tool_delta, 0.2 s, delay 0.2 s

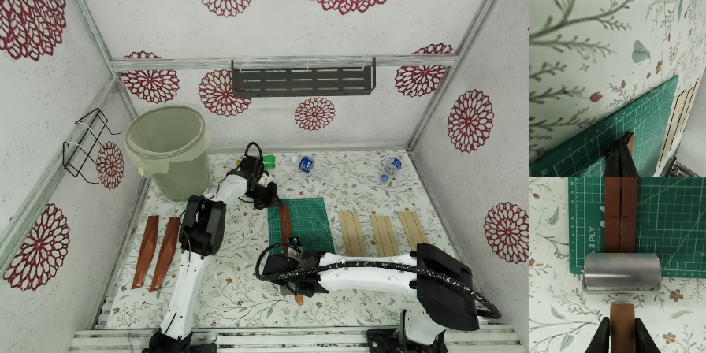R 75 815 279, -2 95 32, 100 0 7, 23. L 41 857 585, 71 71 6, 71 -71 2, 0. Camera 878, -1 77 64, 100 2 0

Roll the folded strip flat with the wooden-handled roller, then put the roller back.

R502503513497502498477 L498498501502499498500
